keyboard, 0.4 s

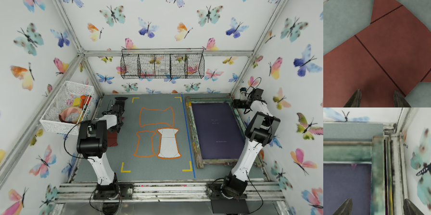R 576 783 676, -2 74 67, 100 1 2, 67. L -341 837 501, -42 86 29, 64 5 77, 43. Camera 870, 0 78 63, 100 0 0

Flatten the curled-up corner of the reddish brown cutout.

R> x1 L> d4 r2 s64 i6 e4 l3 x7
